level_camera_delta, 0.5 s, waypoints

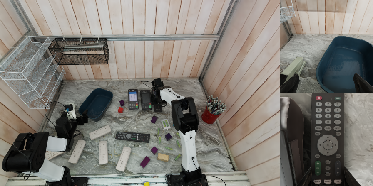R 114 868 642, -2 92 39, 100 1 5, 50. L -385 782 512, 1 22 98, 100 -3 0, 93. Camera 891, -1 77 64, 100 1 0

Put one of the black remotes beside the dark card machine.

R501500501500500500513 L500500500
